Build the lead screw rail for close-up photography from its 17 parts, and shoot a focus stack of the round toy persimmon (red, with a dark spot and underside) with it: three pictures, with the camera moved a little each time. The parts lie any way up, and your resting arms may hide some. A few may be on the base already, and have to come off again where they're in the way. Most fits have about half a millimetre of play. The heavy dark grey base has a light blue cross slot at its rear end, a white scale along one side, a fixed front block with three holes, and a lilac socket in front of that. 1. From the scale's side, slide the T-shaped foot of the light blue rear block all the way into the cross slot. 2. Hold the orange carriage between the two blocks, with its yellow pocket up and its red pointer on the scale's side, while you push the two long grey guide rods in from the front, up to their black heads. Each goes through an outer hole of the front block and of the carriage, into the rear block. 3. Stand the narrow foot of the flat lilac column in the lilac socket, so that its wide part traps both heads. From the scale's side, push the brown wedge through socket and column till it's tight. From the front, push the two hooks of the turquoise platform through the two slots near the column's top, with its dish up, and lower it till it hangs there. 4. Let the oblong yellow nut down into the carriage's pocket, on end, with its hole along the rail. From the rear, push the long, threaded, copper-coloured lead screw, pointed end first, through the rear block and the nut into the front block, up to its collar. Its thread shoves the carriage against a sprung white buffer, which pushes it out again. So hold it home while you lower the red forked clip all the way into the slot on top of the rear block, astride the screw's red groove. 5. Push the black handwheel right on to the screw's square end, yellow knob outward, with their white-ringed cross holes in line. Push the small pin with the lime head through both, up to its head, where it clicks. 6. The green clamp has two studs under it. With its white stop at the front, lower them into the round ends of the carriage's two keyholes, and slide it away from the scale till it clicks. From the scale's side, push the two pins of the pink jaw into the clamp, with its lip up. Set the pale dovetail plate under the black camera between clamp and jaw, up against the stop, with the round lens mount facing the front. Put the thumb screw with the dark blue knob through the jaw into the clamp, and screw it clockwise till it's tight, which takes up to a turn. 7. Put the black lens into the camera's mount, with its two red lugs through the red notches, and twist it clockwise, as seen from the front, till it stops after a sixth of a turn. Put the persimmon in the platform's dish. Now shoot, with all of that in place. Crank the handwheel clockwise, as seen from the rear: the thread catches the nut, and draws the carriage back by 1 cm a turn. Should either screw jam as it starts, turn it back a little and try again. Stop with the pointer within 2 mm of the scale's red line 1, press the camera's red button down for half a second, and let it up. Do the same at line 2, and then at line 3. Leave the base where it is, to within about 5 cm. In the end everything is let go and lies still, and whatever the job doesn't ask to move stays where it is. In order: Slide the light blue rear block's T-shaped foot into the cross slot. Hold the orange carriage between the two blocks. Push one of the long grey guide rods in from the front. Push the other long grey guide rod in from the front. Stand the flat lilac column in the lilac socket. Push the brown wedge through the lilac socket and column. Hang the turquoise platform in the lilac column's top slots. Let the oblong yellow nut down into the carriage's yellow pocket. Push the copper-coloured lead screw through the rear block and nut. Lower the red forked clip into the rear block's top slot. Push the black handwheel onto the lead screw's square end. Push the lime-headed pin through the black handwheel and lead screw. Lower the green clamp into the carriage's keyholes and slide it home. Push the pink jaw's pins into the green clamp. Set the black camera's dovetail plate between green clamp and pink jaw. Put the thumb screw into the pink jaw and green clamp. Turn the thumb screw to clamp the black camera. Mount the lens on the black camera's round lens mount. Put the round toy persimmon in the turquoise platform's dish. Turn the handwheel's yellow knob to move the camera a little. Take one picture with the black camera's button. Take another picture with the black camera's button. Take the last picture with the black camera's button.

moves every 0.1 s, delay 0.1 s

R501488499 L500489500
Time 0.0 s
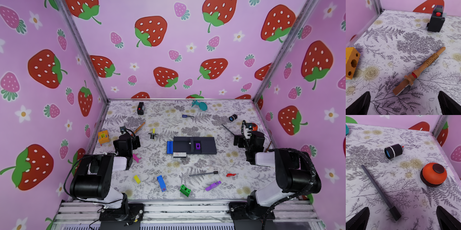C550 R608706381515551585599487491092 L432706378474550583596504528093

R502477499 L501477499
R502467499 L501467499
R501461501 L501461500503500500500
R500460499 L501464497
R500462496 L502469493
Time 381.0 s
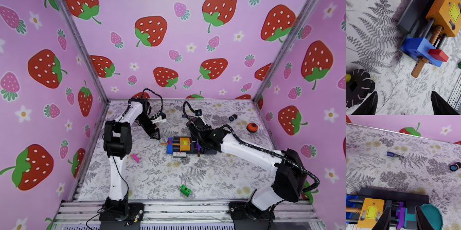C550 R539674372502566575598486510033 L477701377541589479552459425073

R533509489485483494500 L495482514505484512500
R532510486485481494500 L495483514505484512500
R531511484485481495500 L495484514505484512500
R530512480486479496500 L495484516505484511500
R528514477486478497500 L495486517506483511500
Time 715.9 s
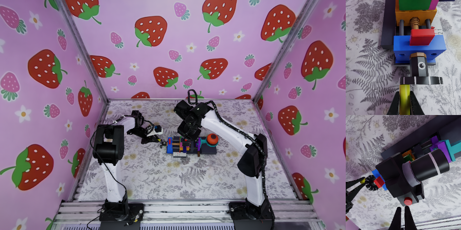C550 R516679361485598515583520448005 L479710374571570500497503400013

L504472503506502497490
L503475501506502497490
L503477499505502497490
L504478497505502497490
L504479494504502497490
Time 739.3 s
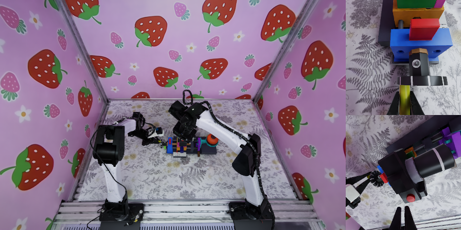C550 R510679360484598515583521449005 L479712374569572502499504400013

R502499503501500500500 L508477510505503495490
R505503504500501500500 L509475507505504494490
R505503504 L511474503505505494490
R504503503 L511473500505505494490
R503501503 L511475493503505494490
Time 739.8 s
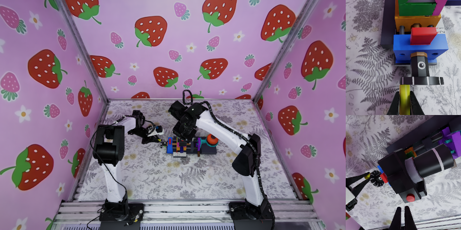C550 R510679360485598514583521449005 L480710374569572501497504400013

R503501503 L511477486501506493490
R503501503 L512478481500506493490
R502500503 L512479477499506493490
R501498502 L512482472498507494490
R500498501 L512486469496507494490
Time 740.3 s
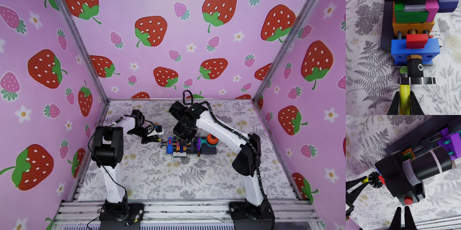C550 R511680360485598514583520448005 L480707372569572501497505400013

R500498500 L510493467495507496490
R500498500 L509499467494507498490
R500497500 L509504468495507499490
R500496500 L508508471496507500490
R500497500 L507511474497507500490
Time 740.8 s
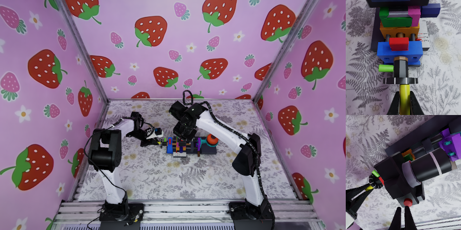C550 R511680360485598514583520449005 L479707366569572499497501400013

R500497500 L506512478499507501490
R500497500 L505512483499506501490
R500497500 L504514484498505502490
R500497500 L502515486497504502490
R500497500 L501518487497503502490
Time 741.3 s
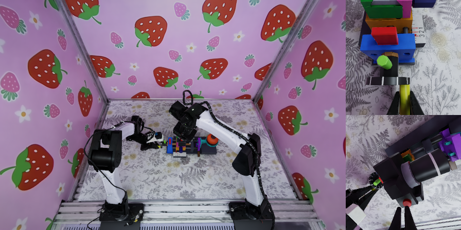C550 R511680360485598514583520449005 L479711364569573499496502400013

R500497500 L501516487496503502490
R500497500 L502511490496502501490
R500497500 L502506491496501500490
R500497500 L502503493497500499490
R500497500 L502501495497499499490
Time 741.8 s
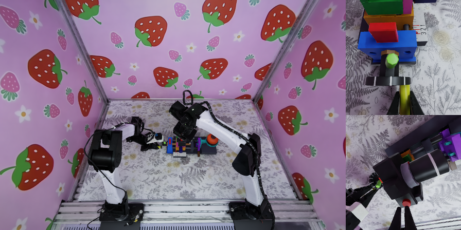C550 R511680361485598514583520449005 L479713364569573501497504400013

R500498500 L502498496498499498490
R500498499 L502495498498498497490
L502494499498498497490
L502494498498498497490
L503494498499499497490
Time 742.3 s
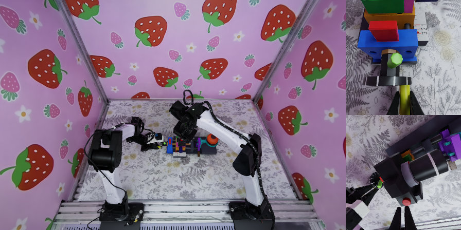C550 R511680361484598515583521449005 L479713364569573501498503400013

L503494498499499497490
L503494498499499497490
L503494498499499497490
L503494498499500497490
L503494498
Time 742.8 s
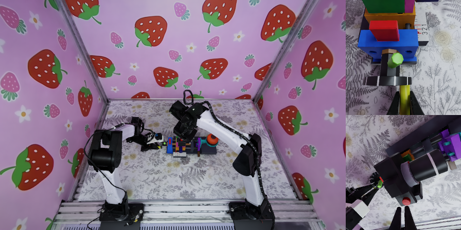C550 R511680360484598515583521449005 L479713364569573501499503400013

L503495498
L503495498
L503496499
L503497499
L502498499
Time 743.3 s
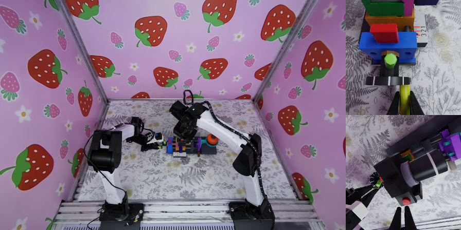C550 R511680360484598515583521449005 L479712364569572501499503400013

L502498499
L501498500
hold
hold
hold
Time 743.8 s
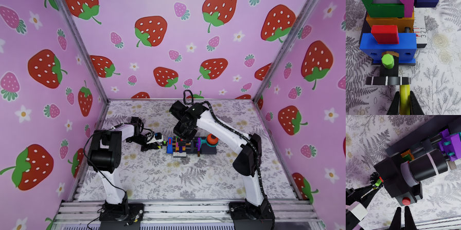C550 R511680360484598515583521449005 L479712364570571501499502400013

hold
hold
hold
hold
hold
